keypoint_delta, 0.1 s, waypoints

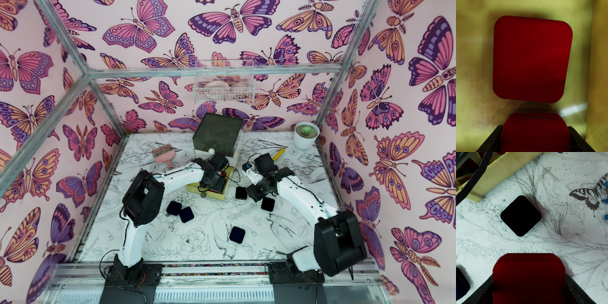R 102 783 416, -24 93 29, 78 0 63, 60. L -79 864 487, 9 96 25, 94 0 -34, 55. Camera 895, -2 78 63, 100 2 0

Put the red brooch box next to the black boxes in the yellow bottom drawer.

R499499501506502504497501495 L496495496511500495492501502
